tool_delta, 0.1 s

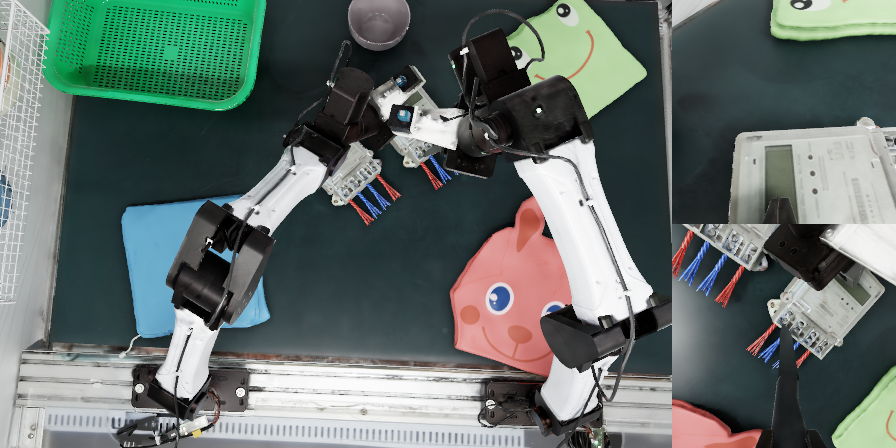R 173 728 219, -10 98 17, 22 -15 96, 18. L 114 877 331, 69 57 45, 54 1 -84, 0. Camera 940, 0 99 13, 100 0 0

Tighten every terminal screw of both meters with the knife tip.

R502502497499501499482 L489503501499497499500
